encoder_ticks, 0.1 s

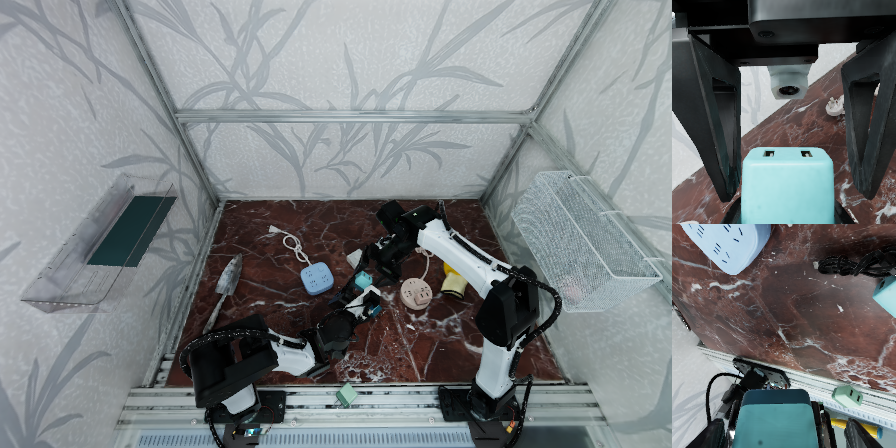R joints 31 112 102 -74 -38 50, 282 -13 174, -24 56 -79, -35 -81 -47, 65. L joints -64 94 26 65 -42 27, 267 7 161, 93 -37 -6, -35 -80 -49, 40. Camera -80 77 864, 63 -1 -78, -1 -100 1
2404,3319,3210,1204,1612,2618,65,1323,3116,2346,2792,1566,2360,40

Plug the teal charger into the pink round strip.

2404,3297,3197,1223,1602,2627,66,1323,3116,2346,2791,1566,2360,27
